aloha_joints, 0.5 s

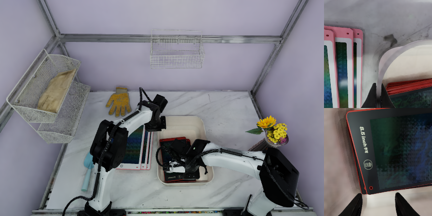R joints 56 95 64 -54 7 -35, 183 -65 68, 13 -1 -99, 99 1 13, 46. L joints -29 121 97 -50 0 -31, 409 73 69, 23 -14 -96, 1 -99 14, 4. Camera -126 65 895, 63 -1 -77, -1 -100 1
[-0.513, 2.118, 1.690, -0.879, -0.002, -0.538, 0.04, 0.971, 1.657, 1.110, -0.945, 0.125, -0.608, 0.48]

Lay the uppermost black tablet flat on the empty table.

[-0.513, 2.117, 1.690, -0.880, -0.002, -0.537, 0.00, 0.982, 1.706, 1.067, -0.839, 0.142, -0.599, 0.49]
